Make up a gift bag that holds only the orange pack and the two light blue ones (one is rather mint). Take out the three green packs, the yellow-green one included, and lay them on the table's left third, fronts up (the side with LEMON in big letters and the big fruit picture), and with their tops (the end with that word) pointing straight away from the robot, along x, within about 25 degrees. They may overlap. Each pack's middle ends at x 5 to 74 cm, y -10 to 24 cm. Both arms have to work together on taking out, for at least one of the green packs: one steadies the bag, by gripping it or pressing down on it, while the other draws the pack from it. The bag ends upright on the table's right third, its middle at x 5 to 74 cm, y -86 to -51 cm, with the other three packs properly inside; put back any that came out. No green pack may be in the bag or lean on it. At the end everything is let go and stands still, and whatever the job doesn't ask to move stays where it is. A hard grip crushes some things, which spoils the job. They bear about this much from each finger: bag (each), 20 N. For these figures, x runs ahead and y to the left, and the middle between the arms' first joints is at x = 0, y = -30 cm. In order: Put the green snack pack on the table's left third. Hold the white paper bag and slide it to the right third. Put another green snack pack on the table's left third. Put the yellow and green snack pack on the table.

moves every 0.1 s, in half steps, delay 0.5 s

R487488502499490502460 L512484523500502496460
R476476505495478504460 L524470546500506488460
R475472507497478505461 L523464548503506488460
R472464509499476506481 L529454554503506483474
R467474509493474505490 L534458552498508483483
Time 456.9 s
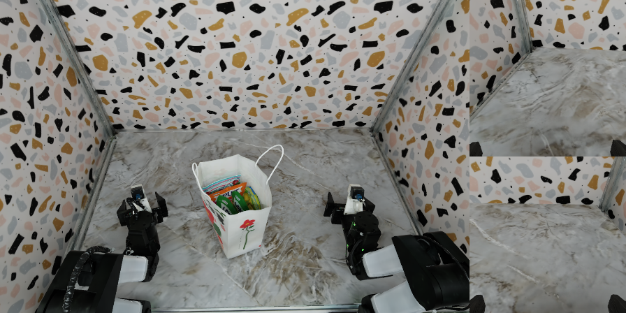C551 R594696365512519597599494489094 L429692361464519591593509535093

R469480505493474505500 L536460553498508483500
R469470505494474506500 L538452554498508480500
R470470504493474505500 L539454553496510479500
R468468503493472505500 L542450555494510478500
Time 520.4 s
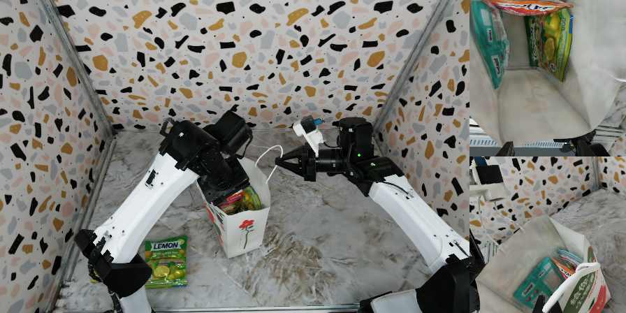C551 R530642357405525520529539587005 L504648335527595517586469541045

L567512569525508473500
L565514568524508475500
L563510567525508473500
L560508565525508473500
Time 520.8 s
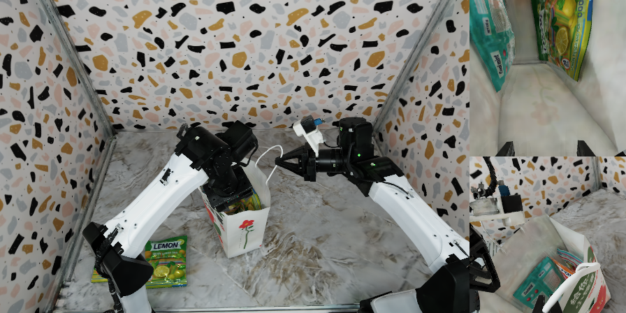C551 R530642357405525520529539587005 L506657334525597508589474538045

L557510561524506475500
L554508559523506476500
L550504554522506478500
L548500553522506478500
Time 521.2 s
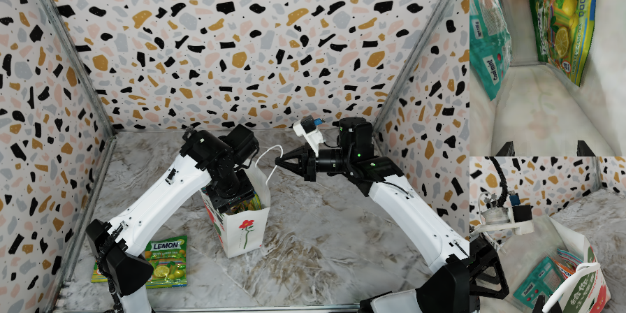C551 R530642357405525520529539587005 L507661335526596506589474537045

L546498552522506478500
L545496549521506480500
L544494548523506481500
L544494548523506481500
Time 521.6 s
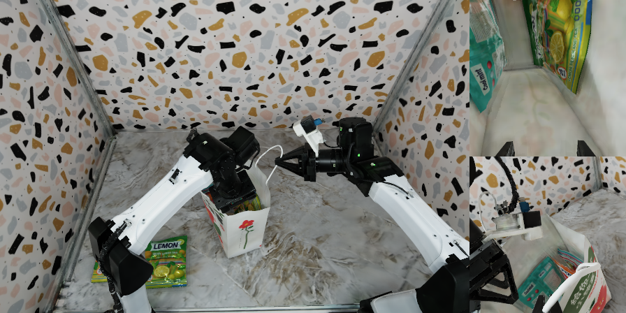C551 R530642357405525520529539588005 L508664336527596506589472537045

L544494548523506481500
L542492547521504480500
L539488544520504482500
L536484542519502483500
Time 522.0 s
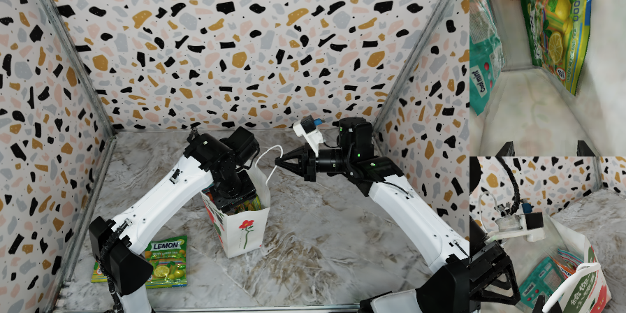C551 R530642357405525520528539588005 L509664337528596506589472537045

L535482539519500483500
L535484536516500484500
L530484531515500486500
L524488526511500488500
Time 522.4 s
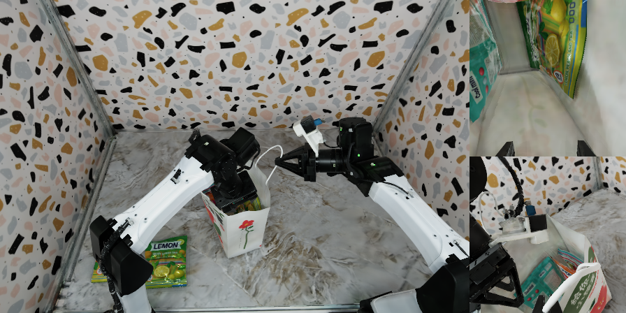C551 R530642357405525519528539588005 L509666338529595507589470534045

L518490520509498492500
L513492514506500494500
L507496508
L503498502
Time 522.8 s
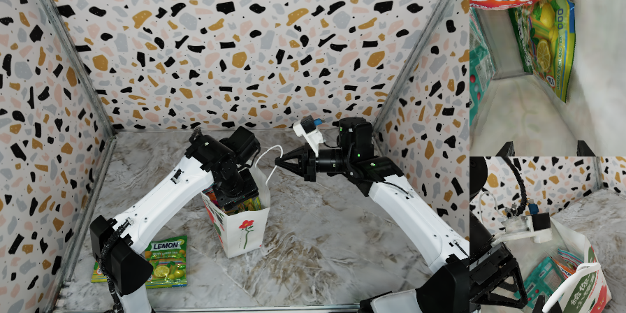C551 R530642357405525519528539588005 L511665340532594510588466532045

hold
hold
hold
L505528503498500499516
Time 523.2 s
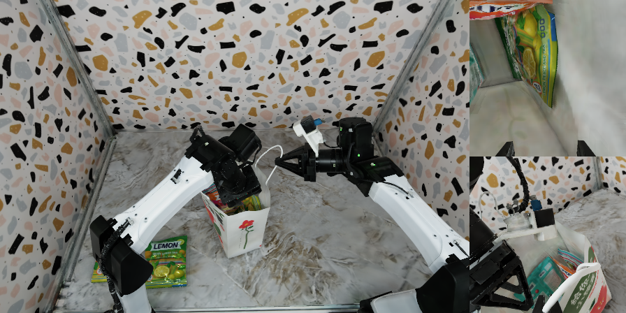C551 R530642357405525519528539588005 L514664342536592514587462531045

L511558504497500498516
L513584505496502500509
L514584504
L516550509
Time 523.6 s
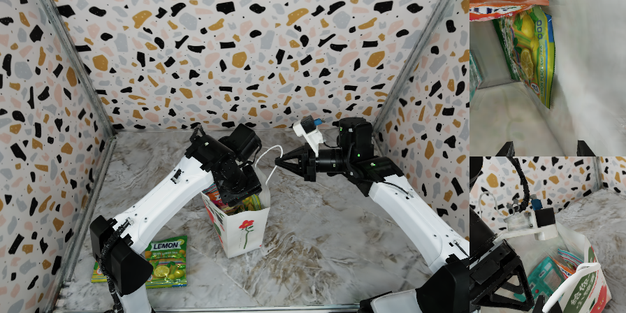C551 R530642357405525520528539588005 L514664343536592514587461531045

L519532511507500495500
L521522512509500496500
L518532508505498499500
L513538505
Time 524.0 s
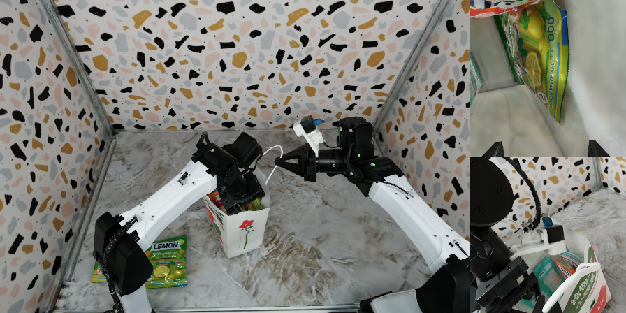C551 R530642357405525520529539588005 L515675342534593510588464532061

L510532499
L506534497
L506532497
L506534497
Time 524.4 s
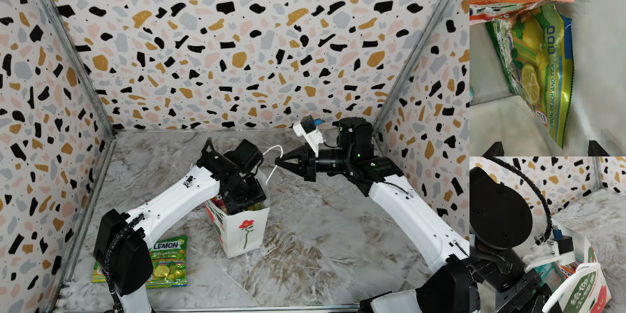C551 R530642357405525520529539588005 L517680345537592513587461531061

L506524497
L506524497
L506524497
L506530497
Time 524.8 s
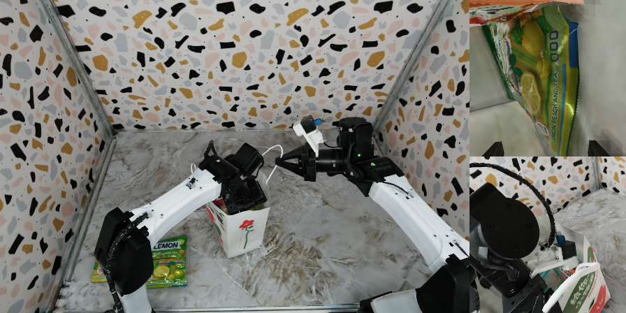C551 R530642357405525520529539587005 L517683345537592513587461531061

L505530496
L505526496
L505518496
L505514496
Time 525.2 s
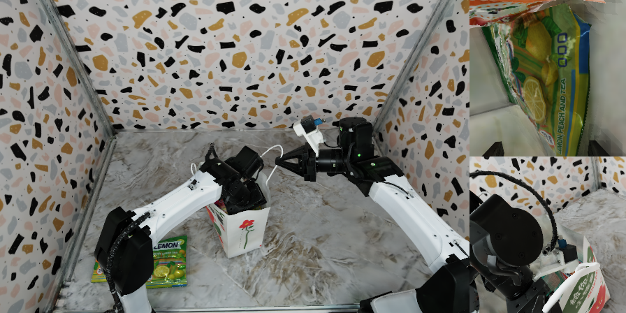C551 R530642357405526520529539587005 L517686345537592514587461531061

L505512496
L505512496
L505512496
L505512496
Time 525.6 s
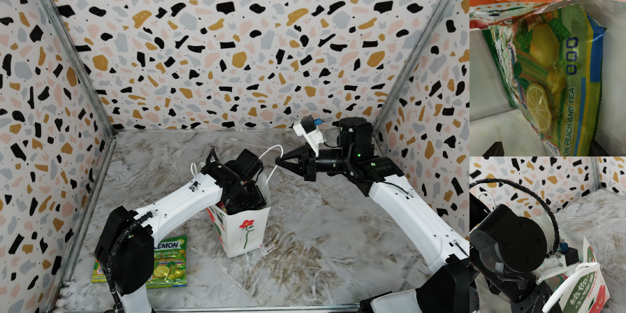C551 R531642357405526520529539587005 L517688345537592514587461531061

L505508496
L505506496
L505502496
L505502496
L504502498
L504502498
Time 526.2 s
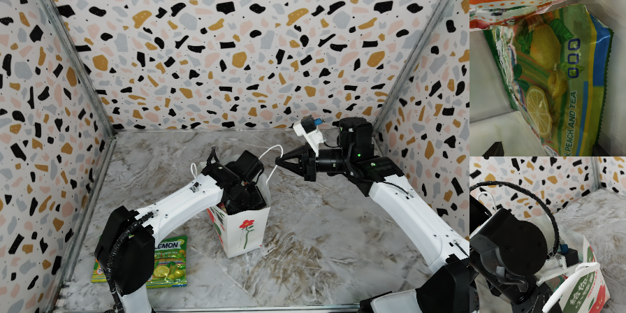C551 R531642357405526520529539587005 L517689345536592515587461532061

L504500498
L504500498
L504498498
L502498497
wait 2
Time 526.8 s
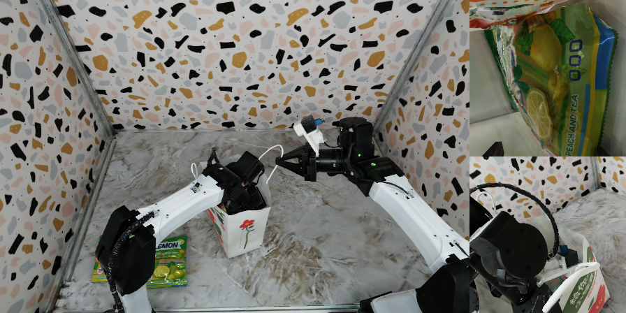C551 R531642357406526521530539587005 L517690345535592515587462532061

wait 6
L499498497499500502495
L498498496498500503495
L494498494496498507494
L489498496495496509494
L485498498496494511494
L481494501496492511494
L477494503496492514494
L475496504497492517494
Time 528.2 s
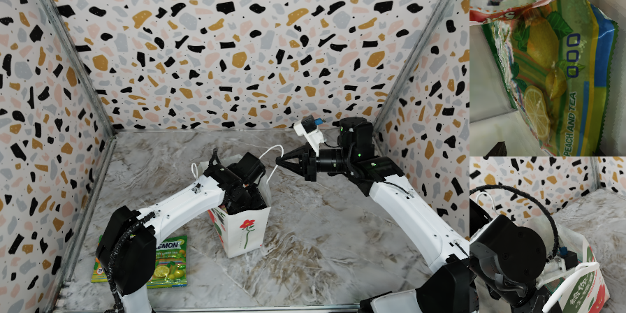C551 R531642357406526521530539587005 L518690344535593514587462531056

L474496506498492515494
L473498507499492513494
L472496509500492512494
L472496512500490512494
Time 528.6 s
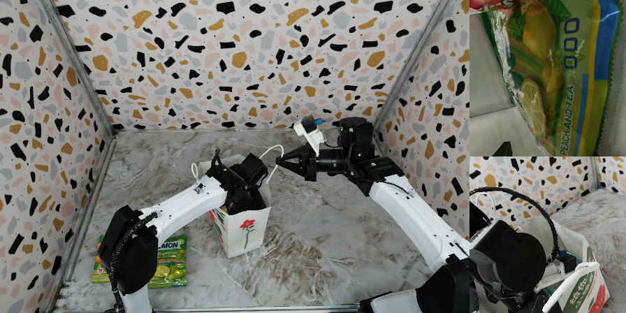C551 R531642357406526521530539587005 L519690342533594511588465532046

L471496513500490512494
L470496515500490512494
L471498513501492510494
L477500512502494508494
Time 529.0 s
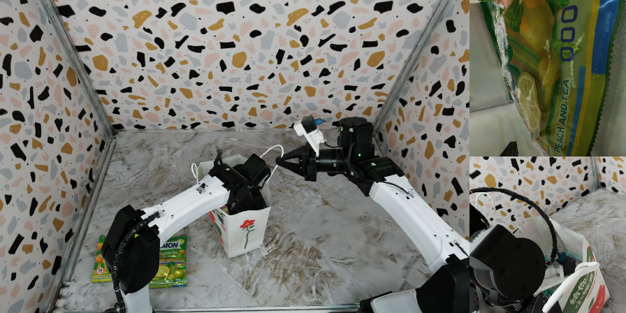C551 R531642357406526521530539587005 L519690341532594510589466532038

L481502510501494505494
L489500507501496503494
L495498504502498501494
L501498503502500501494
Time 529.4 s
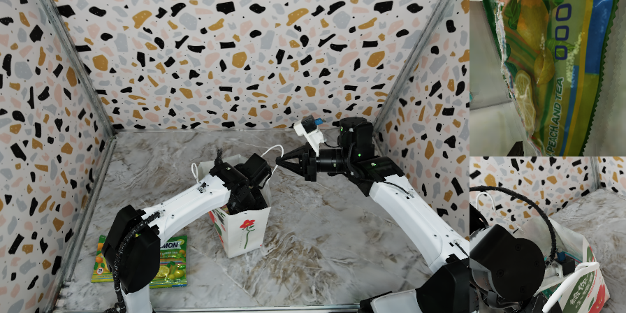C551 R531642357406526521530539587005 L518689341530595510589469533030

L501498503501500498494
L502500504501500498494
L502500504501500498494
hold
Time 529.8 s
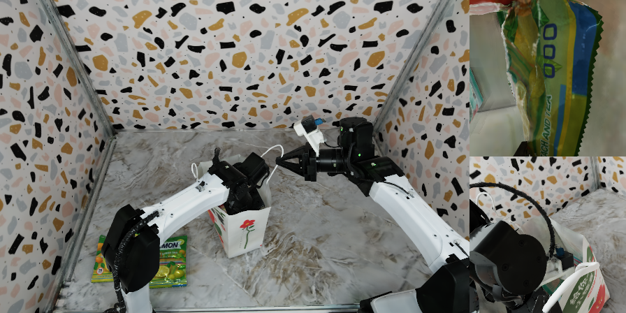C551 R531642357406526521529539587005 L516690342527596511589471535023

L503500502
L503500502
L503500502501500498507
L503500502
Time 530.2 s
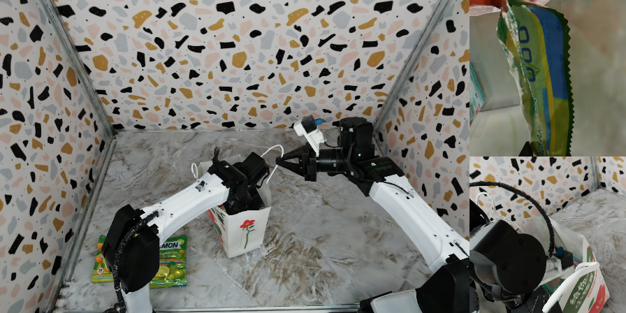C551 R531642357406526520529539587005 L515690342526596511589472535017

L503500502
L503500502
L503500502
L503500502
L503500502
L500468504
L496436507501502498500
L493392508503504499500
L494362503505506499500
L477350496505506496500
R501504498 L459356488501506494500
R501506498 L441366478501504491500
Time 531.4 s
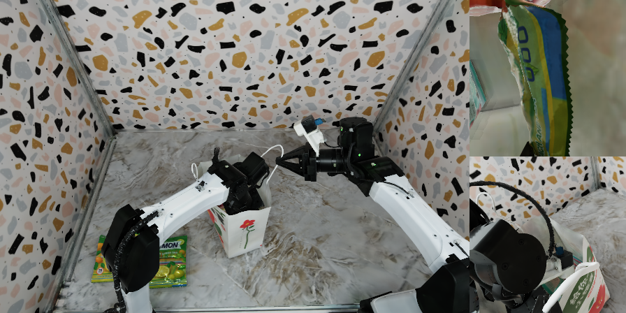C551 R531642357405525520529539587005 L515688342525596510589473536016

R501506498 L430376466500504493500
R501506498 L430380450509504492500
R501506498 L433370440520504489500
R501506498 L441366434533510487500
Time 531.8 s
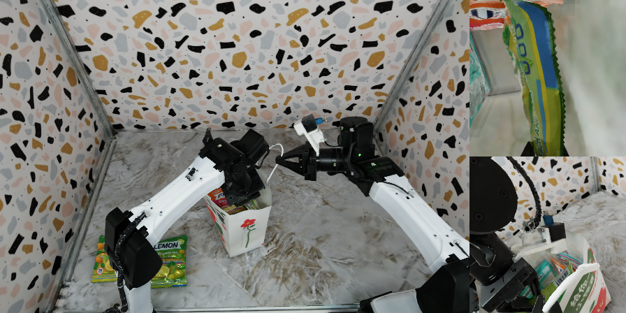C551 R531641357405525521529538588005 L514665346530594516587466535016

R501506498 L446360438544516488500
R501506498 L448376465549520496500
R501504498 L454396492551524504500
R501504498 L469438501537520508500
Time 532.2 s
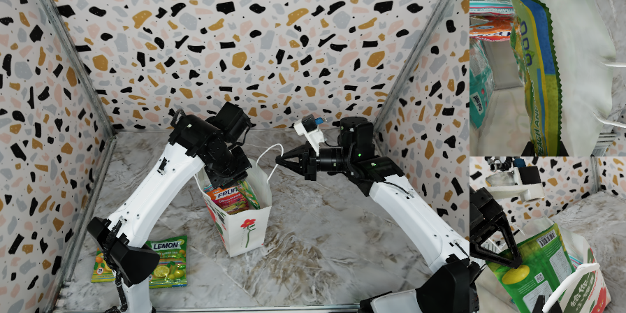C551 R531641357405525521529538588005 L505648346535591523584459535015

R501504498 L479470500523514509500
R501504498 L489484491512510507500
R501504498 L493484489510508503500
R501504498 L493484489508508502500
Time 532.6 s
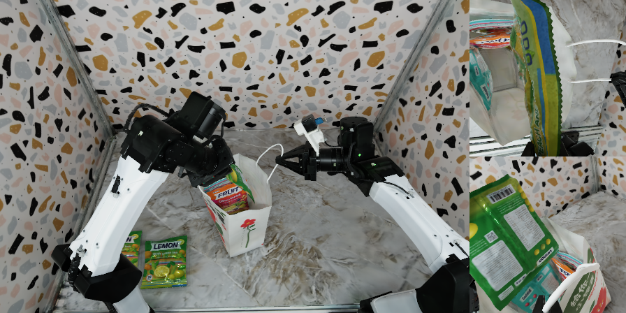C551 R531641357405525521529538588005 L499628341543581540582446520015

R500504500 L494484487508508502500
R500504500 L494484487506506501500
R500504500 L494484490505504499500
R500504500 L495484493
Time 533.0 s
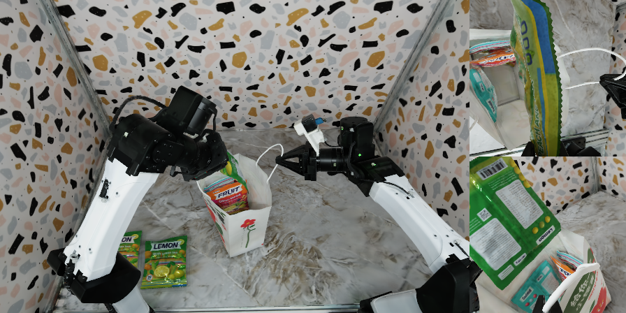C551 R531641357405525521529538588005 L497626342542580544584448514015

R500504500 L497490494
R499504502 L502496497
R499504502 L504502500
R499504502 L503504502
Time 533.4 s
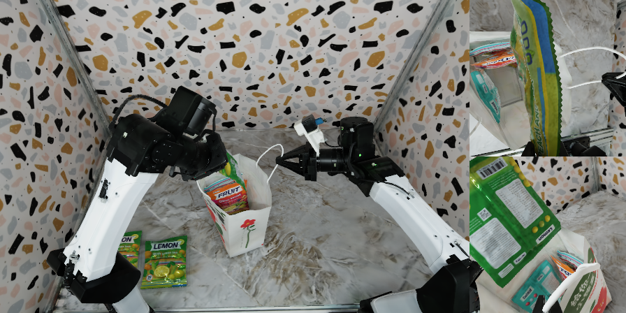C551 R531641357405525520529538588005 L496625342542580544585449511015

R499504502 L502504504
L502504504
L503504502
L503504502
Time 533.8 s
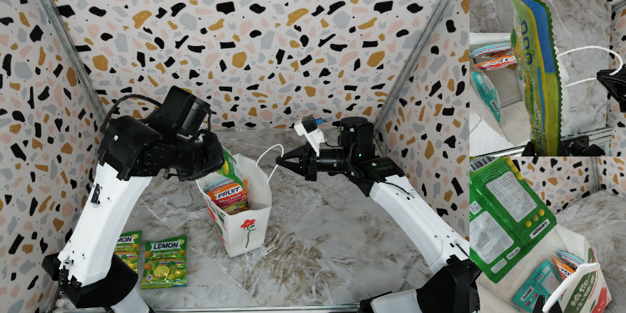C551 R531641357405525520529538588005 L495623341543578545585448509015

L503504502
L502504504
L503504502
L503504502
L503504502
L503504502
L503504502
L503504502
L490486525513506505500
L477468547529512510500
R506492501501504494500 L465454568541518517500
R513484501504506486500 L457448574548524521500
R513482501505506487500 L469456554538520518500
R525474501509508484500 L469468554536524521500
R535464504513510482500 L465472561537526524500
R532464505515510486500 L470476552532522521500
R544464507515514490500 L465480556533524524500
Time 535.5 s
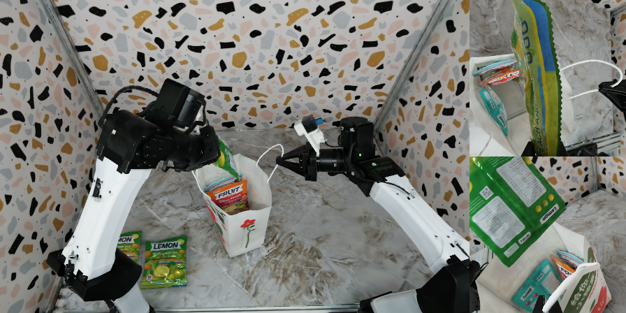C551 R531641357406528521531539587005 L491620349541574553588452499015

R560468512515518495500 L464482558535530527500
R556466511515518497500 L471482546530526520500
R562458508520520498500 L462496554529526526500
R568454507523522497500 L463506555529530530500
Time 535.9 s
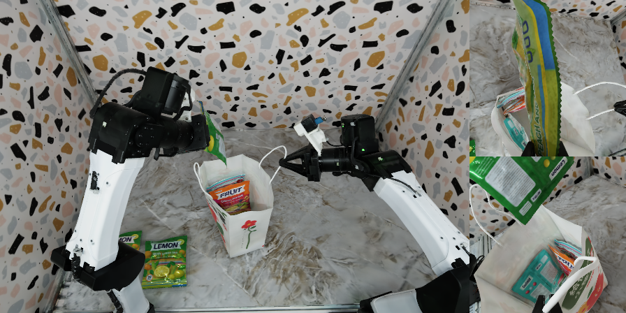C551 R534641355410537523537539584005 L485618358537572559592463487015

R559456506522518499500 L470498543527526525500
R560456507522520499500 L463500543531528527500
R560460507520520498500 L460496541534532529500
R553460508520516498500 L466488531533528524500
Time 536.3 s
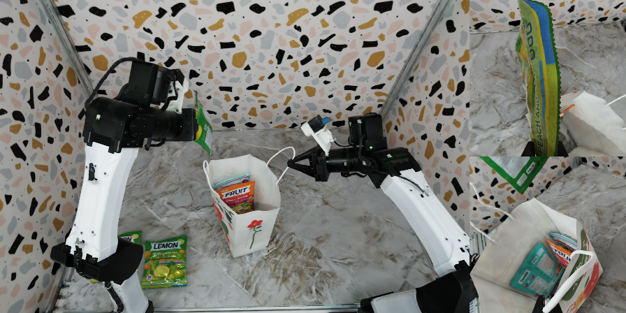C551 R540643356413542527544541579005 L479619365535570563594476475015

R559460506521518496500 L460488533536528526500
R563460507521520496500 L460490533538530527500
R556458507521518496500 L468486523535526523500
R559458506522518494500 L461492528536526526500
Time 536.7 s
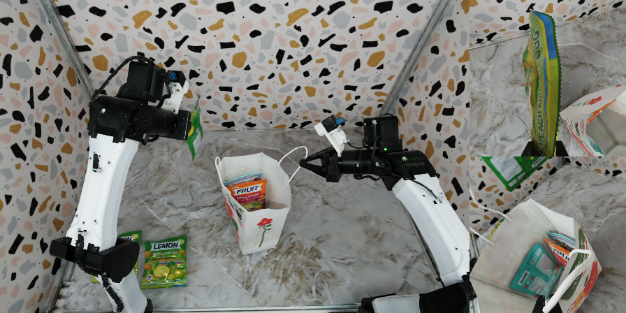C551 R548643356417544534553542574005 L472627373532572562593491463015

R560458507522518494500 L461498528540530528500
R555458509522516494500 L466492522535526523500
R560456507523518492500 L461498524538526527507
R563454507523520492500 L464498526541528529500
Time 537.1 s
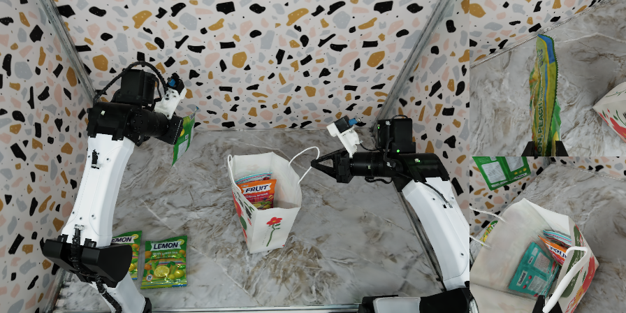C551 R556643356421547541560543567005 L464634379529571564588506454015

R558454508523518492500 L468496519538526527500
R562454508522520490500 L464500518540526528500
R562454508522518490500 L465502521543528530500
R559454509522518490500 L468498516541526526500
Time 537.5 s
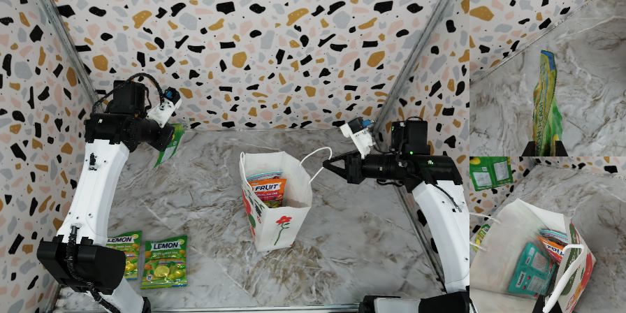C551 R563643356425549545566544561004 L458642383527570567582521446014

R562454508521518487500 L467500518540526528500
R562454508521520487500 L466502519544526528500
R559454509521518487500 L471498513542524527500
R561456510521518487500 L470504512541524529500
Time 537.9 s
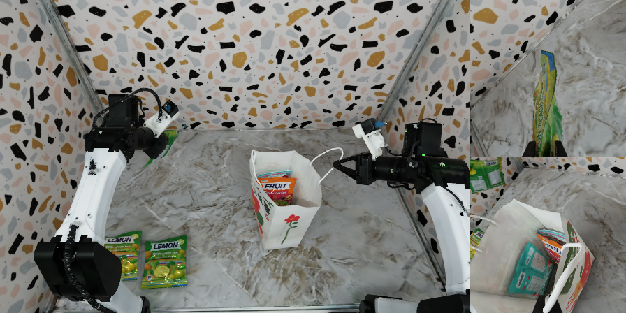C551 R571643355430551551571544554004 L451652385525567570572536440014

R566456510522518485500 L469502517545526531500
R563456511522518485500 L471496513544524528500
R565454512522518485500 L468504511545524531500
R564456514521518484500 L471504511546526532500
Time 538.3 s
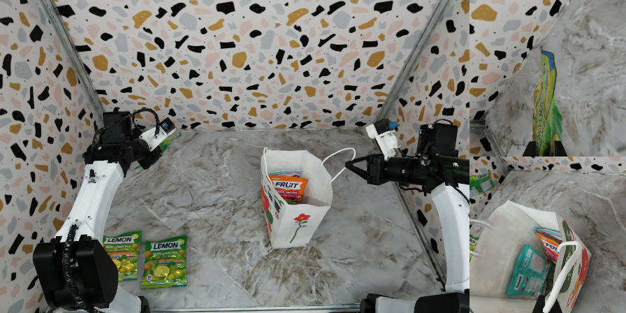C551 R578643355436553555577544546004 L444663386523564573561549438014

R561456515521516484500 L473496510546526529500
R564458517521518484500 L472500509545526531500
R569460517518518485500 L471504511548526533500
R565460515518518485500 L475508511543524530500
